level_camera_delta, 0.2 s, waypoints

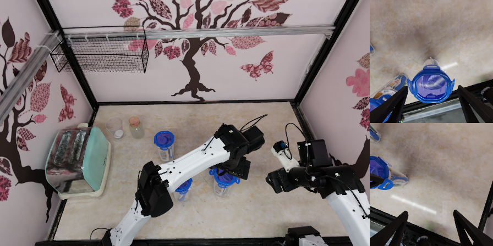R 310 694 331, -19 87 45, 93 0 37, 83. L 137 713 366, 6 98 18, 94 1 -35, 92. Camera 882, -2 77 64, 100 2 0

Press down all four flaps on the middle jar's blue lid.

R500500500500500500499 L495501501508497498501
